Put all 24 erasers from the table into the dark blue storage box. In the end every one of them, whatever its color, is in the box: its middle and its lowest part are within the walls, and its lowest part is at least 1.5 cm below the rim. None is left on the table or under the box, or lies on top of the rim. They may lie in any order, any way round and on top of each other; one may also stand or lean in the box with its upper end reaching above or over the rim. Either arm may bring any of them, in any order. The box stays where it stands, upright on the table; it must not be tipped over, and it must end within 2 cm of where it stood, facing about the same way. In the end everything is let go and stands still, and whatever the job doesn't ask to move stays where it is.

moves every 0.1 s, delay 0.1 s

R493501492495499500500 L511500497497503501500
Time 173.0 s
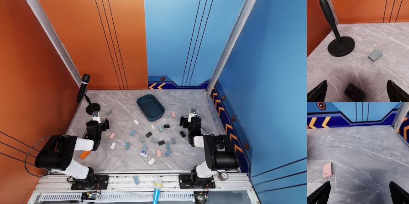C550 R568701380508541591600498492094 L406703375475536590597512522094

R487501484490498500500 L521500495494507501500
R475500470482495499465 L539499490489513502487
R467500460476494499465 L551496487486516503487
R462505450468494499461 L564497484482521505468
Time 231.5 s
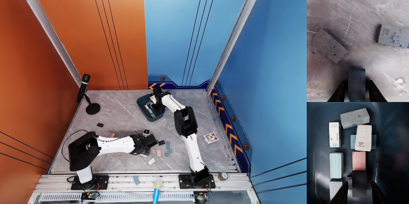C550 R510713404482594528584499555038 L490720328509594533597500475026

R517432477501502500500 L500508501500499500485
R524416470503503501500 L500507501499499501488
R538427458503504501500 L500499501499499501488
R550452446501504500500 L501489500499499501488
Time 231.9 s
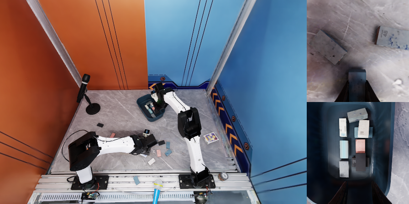C550 R515693397482593531584499553038 L490720328509594534597500475024

R557489439497504499500 L502470502500501500490
R556510442497503499500 L504451506501502499490
R551520448500502500500 L507432519505505496490
R547520453503501502500 L507420530508508494490
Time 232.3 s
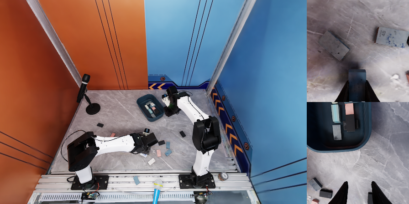C550 R533692377487596525587499549038 L490714329507594533596502474024

R544519457505501503500 L503427548509510494490
R542519460506501503500 L500440560509512496490
R535523467506500502500 L501459569509514497490
R529527473505499502500 L504473573509516496490
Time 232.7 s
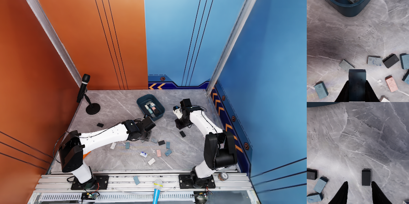C550 R552703357489596524590500544038 L490691348517589543595497468024

R516526488505498502500 L509487576508518496490
R506524499505497503500 L514494579509519495490
R498512507506497503500 L518491582510519493490
R496505508505498503500 L520486584512519491490
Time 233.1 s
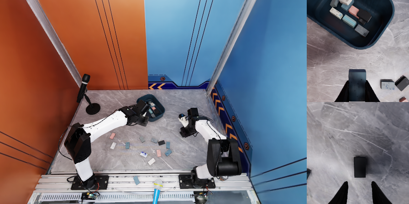C550 R557711353488596526590499544038 L488691371522587545591499458024

R495501506504498502500 L520484585513519490490
R496502503502499502500 L519484585514519490490
R496503501 L518489584514519491490
R497503500 L517493583513519491490
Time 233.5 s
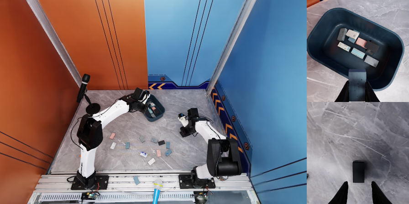C550 R557711354488595529589498545038 L490690398533580550585498447024

R497502499 L516501574512518491490
R498502499 L514509564511517492490
L512516540508514494490
L513517524507513494490
